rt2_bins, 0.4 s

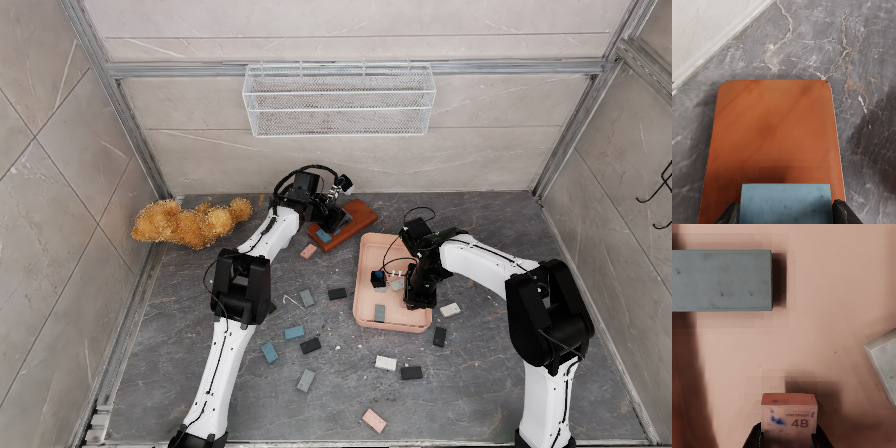R 353 -128 35, 4 13 -99, 99 -15 2, 23. L 610 39 65, 45 -61 -65, -80 -60 0, 44. Camera -122 55 885, 65 0 -76, -1 -100 -1

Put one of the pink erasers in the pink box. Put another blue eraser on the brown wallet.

0 128 128 123 128 128 128 226 127 128 122 128 128 128 171
